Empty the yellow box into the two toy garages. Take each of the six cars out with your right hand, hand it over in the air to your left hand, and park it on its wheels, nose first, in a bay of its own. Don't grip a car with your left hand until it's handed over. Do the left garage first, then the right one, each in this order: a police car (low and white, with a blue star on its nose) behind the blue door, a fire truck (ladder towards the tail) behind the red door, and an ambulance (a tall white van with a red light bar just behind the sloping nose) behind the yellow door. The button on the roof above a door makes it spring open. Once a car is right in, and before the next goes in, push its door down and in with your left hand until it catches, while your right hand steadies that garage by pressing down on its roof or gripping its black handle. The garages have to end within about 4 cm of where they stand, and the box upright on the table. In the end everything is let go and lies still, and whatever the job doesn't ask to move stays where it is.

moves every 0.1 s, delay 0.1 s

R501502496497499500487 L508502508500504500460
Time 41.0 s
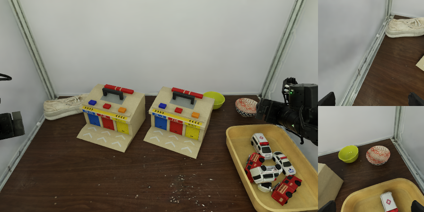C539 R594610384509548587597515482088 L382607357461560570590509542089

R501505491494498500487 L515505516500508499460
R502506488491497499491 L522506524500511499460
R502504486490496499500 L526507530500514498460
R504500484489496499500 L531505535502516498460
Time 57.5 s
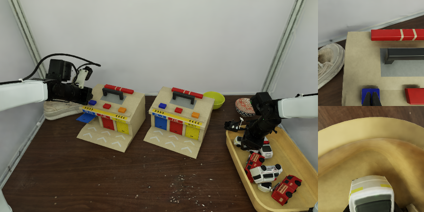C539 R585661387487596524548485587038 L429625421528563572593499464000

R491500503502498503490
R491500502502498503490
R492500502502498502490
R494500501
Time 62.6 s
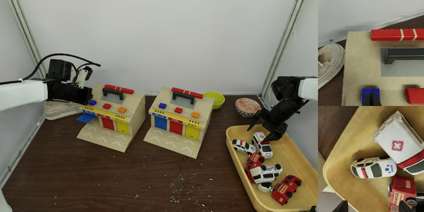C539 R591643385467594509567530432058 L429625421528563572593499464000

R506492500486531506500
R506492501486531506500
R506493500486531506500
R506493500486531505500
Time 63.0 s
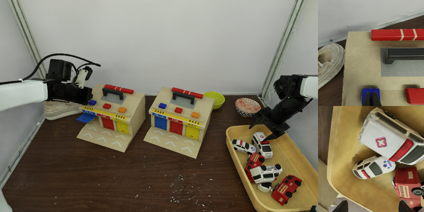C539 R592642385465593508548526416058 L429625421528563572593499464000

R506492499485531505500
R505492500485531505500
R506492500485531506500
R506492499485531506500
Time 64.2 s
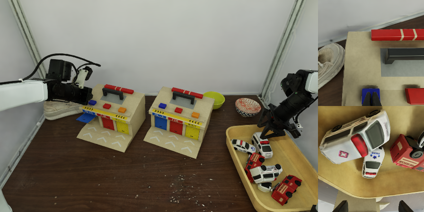C539 R595639385457590506474494404058 L429625421528563572593499464000

R503494497490516503500
R503495497493510502500
R503496498495506501500
R503496498495505501500
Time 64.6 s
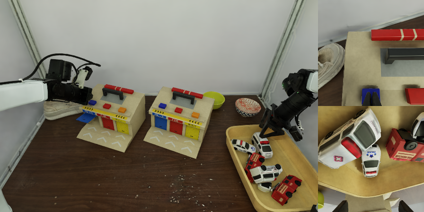C539 R595638385456590506461487409058 L429625421528563572593499464000

R503496498496504500500
R503496498496504500500
R501498497497502500500
R501499498
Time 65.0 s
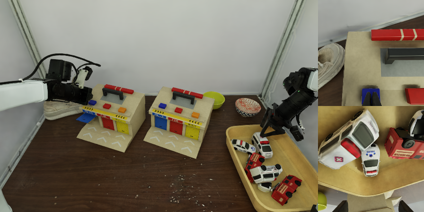C539 R596637385456590505458484411058 L429625421528563572593499464000

hold
hold
hold
hold
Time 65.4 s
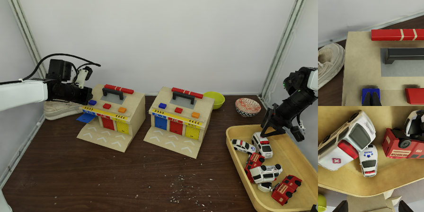C539 R596637384456589504457482411058 L429625421528563572593499464000

hold
R497515501
R493529500
R492533500501500501500
R488541499
R485541503
R484536503
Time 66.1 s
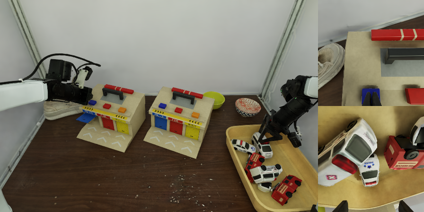C539 R595647384456590504456482412058 L429625421528563572593499464000

R483534503
R484528504
R485526503
R485524502
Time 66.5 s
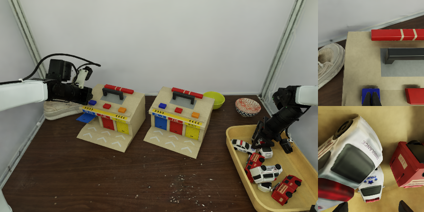C539 R592654384456590504457482412058 L429625421528563572593499464000

R488518500
R491517499
R492516497
R491517496
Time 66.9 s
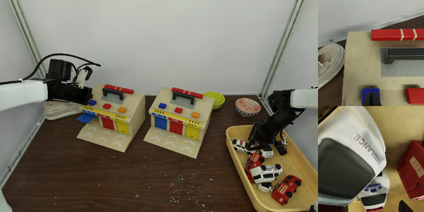C539 R590658386455589506457484411058 L429625421528563572593499464000

R491518495
R491518494
R492517494
R494515493
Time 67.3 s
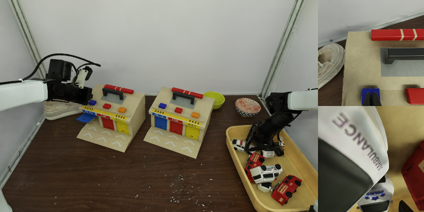C539 R588660386455589506457484411058 L429625421528563572593499464000

R495512493
R496510493
R496510493
R496510492
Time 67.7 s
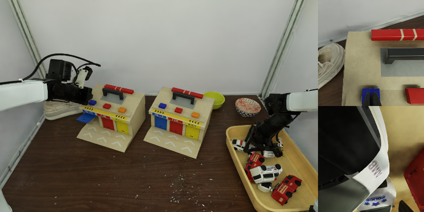C539 R588661387455589507456484411058 L429625421528563572593499464000

R496509492
R496509492
R496509492
R496508492497499501500
R496508492497499501500
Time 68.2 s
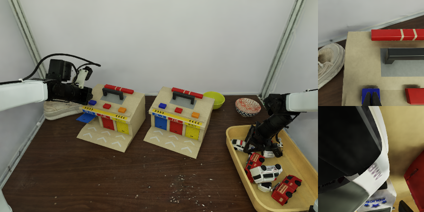C539 R588662386455589507457485411058 L429625421528563572593499464000

R496508492497499501500
R496508492
R496508492
R496508492
R496508492
R496508492
R496508492
R498506494496496494500
R500504496496492487500
R501502498495490482500
R504497502496488479500
R506496504498489480500
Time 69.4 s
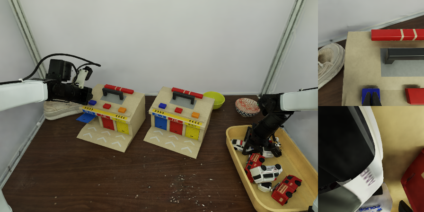C539 R586664386466594499461485409058 L429625421528563572593499464000

R508499502498490482500
R508504499497491483500
R507505498497492485500
R506501500499494489500
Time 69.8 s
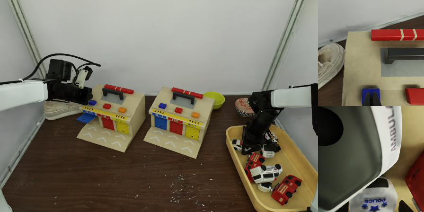C539 R586664386478597496466488407058 L429625421528563572593499464000

R506499501500495493500
R505499501500496495500
R505499501500497496500
R505498501500497496500
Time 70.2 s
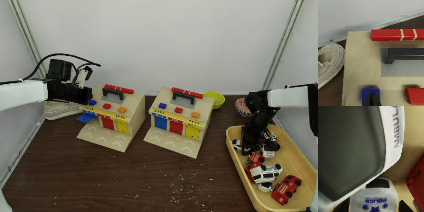C539 R586665386482598495467489406058 L429625421528563572593499464000

R505498501500497496500
R504498501500497497500
R503498501
R501498501
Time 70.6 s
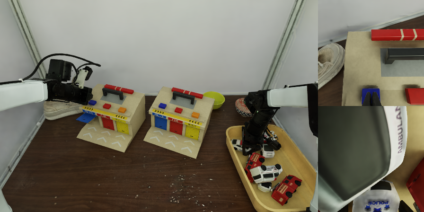C539 R587665386486599494469490405058 L429625421528563572593499464000

hold
R499498501
R498498501
R498499501
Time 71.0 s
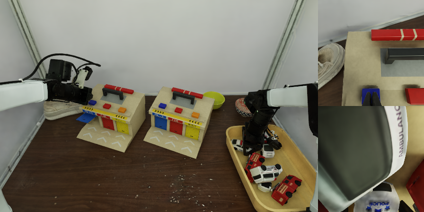C539 R588665386487599494470490405058 L429625421528563572593499464000

R498499501
R499499501
R499499501
R499499501
R499499501
R500499501500501500460
R500499501500501500460
R500499501500501500460
R500499501500501500462
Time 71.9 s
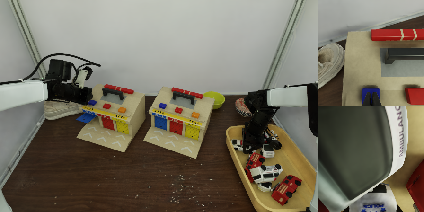C539 R588665386487599494470490405039 L429625421528563572593499464000

R500499501500501500462
R500499501500500500462
hold
hold
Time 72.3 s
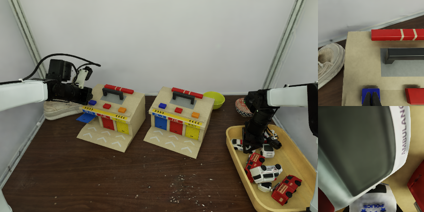C539 R588664386487599495470491405039 L429625421528563572593499464000

hold
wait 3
R500489499
R500477500
R499464500501500500490
